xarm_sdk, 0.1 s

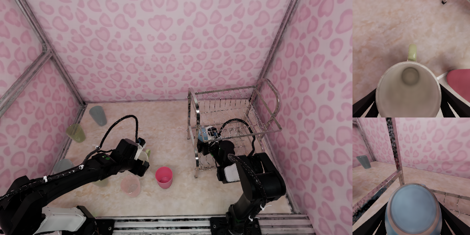R 381 -202 121, 89 43 -16, 44 -90 -1, 78. L 263 112 81, 46 -27 -85, -49 -87 0, 94. Camera -132 -77 875, 64 1 -76, -1 -100 -2
right.set_servo_cartesian([380.6, -201.6, 120.7, -175.6, -80.9, 21.5])
right.set_gripper_position(711)
left.set_servo_cartesian([262.6, 112.2, 81.4, 179.7, -32.2, -29.5])
left.set_gripper_position(848)

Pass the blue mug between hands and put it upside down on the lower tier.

right.set_servo_cartesian([391.4, -199.8, 119.4, -178.3, -81.2, 23.7])
right.set_gripper_position(342)
left.set_servo_cartesian([271.2, 108.5, 85.2, 179.8, -33.6, -30.0])
left.set_gripper_position(850)
